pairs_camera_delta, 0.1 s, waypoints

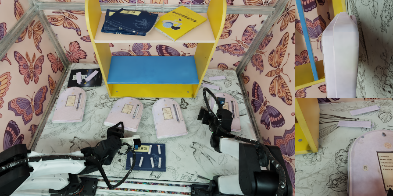R 324 60 883, 13 -49 86, 99 15 -7, 94. L -123 130 810, 21 -57 80, -13 79 60, 20. Camera 848, -1 -57 -82

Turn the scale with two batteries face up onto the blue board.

R: position x=+0 y=+0 z=+0 rotation rx=+0.1 ry=+0.0 rz=+0.0 | L: position x=+0 y=-11 z=-10 rotation rx=+2.1 ry=+1.3 rz=-2.7 grip=-20
